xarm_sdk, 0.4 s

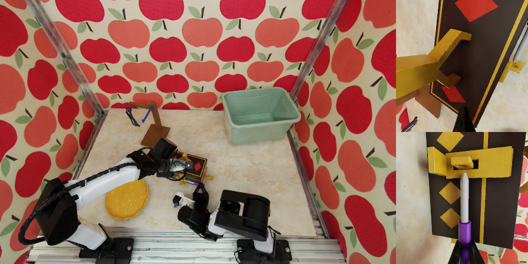R 239 -60 52, 97 0 -25, 25 -7 97, 12. L 311 66 132, 48 -20 -86, -87 1 -49, 0. Camera -87 -64 885, 61 2 -79, 1 -100 -1
right.set_servo_cartesian([238.8, -60.1, 52.1, 104.5, -3.7, 88.9])
right.set_gripper_position(112)
left.set_servo_cartesian([310.5, 66.3, 131.7, -150.3, -9.7, -96.1])
left.set_gripper_position(0)

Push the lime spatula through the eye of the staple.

right.set_servo_cartesian([238.4, -59.4, 51.5, 104.7, -3.7, 89.1])
right.set_gripper_position(0)
left.set_servo_cartesian([310.4, 67.6, 112.5, -150.4, -9.4, -96.1])
